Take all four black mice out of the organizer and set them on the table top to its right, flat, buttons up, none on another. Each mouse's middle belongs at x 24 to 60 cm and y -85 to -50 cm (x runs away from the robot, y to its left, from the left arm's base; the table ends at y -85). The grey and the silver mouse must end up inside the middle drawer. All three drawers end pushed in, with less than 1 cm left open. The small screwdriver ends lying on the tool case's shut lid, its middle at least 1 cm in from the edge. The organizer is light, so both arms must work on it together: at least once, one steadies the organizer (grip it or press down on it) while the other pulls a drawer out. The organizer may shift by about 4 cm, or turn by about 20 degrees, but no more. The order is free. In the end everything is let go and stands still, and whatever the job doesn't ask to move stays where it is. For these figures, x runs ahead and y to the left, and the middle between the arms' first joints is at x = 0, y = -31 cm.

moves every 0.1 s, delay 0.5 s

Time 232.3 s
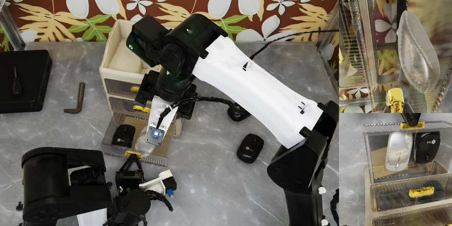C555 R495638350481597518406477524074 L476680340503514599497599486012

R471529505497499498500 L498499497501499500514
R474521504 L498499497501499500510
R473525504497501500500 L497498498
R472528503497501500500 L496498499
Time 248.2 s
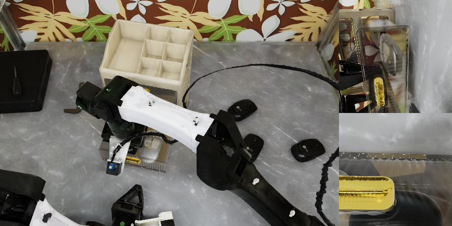C555 R472679354501598518402497521059 L481682320524526594492597476021

R501481501502500503500
R501481501502501503500
R500483501502501503500
R499486502502500503500
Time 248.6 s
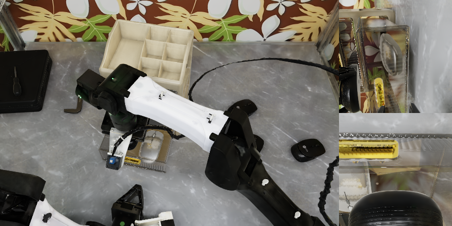C555 R473671353498598520402494521059 L481682320524526594492597476021

R499492502
R499498501
R499502501
R499503501
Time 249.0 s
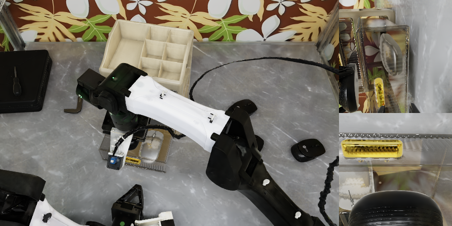C555 R473669353497598521403493521059 L481682320524526594492597476021

R499503501
R499503501
R499503501
R499503501
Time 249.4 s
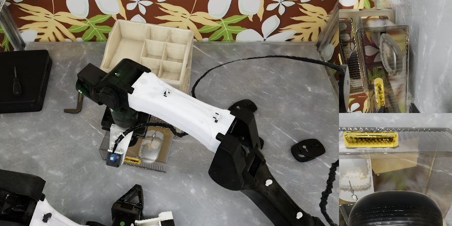C555 R473666353495597522403490521059 L481682320524526594492597476021

R499503501
R499503501
R500503501
R512497495498505500500
R525491489497510500500
R537484484495514501500
R530477488497513504500
R530478490498514505500
R534489489497514504500
R541498485495515502500
R532498487496512502500
R530496491497512504500
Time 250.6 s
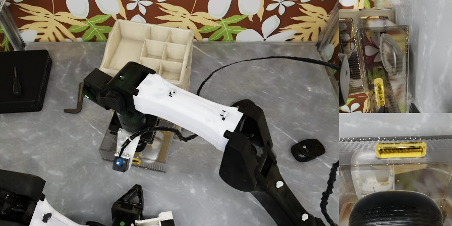C555 R482664349500598519404494528059 L481682320524526594492597476021

R533498493497512504500
R541501492496513503500
R533499494496511503500
R532499499497511503500
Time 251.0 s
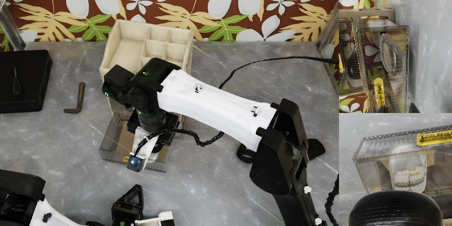C555 R494661346502598518408495540059 L481682320524526594492597476021

R533502503497511503500
R541506504496511502500
R533504503497509502500
R532503506498508502500
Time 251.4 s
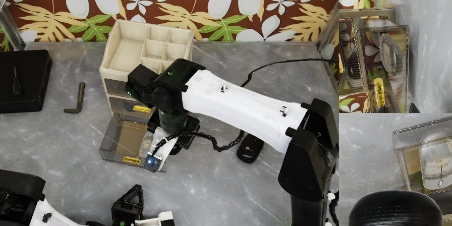C555 R507660345503599517414494551059 L481682320524526594492597476021

R532504508498507502500
R537507510497507501500
R531506508497506501500
R530505509498505501500
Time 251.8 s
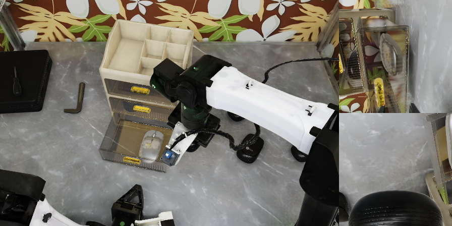C555 R518661348505599515420495560059 L481682320524526594492597476021

R531506510498505501500
R536507512498506501500
R530506510498505501500
R529506510498504501500
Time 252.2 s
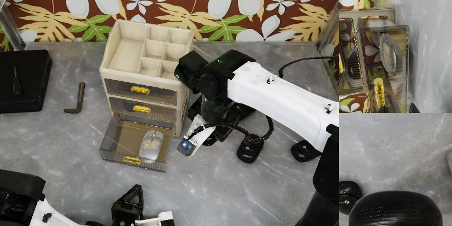C555 R529662352506599514427495568059 L481682320524526594492597476021

R530507511498504501500
R535508513498506501500
R530508510498505501500
R528510510498504500500
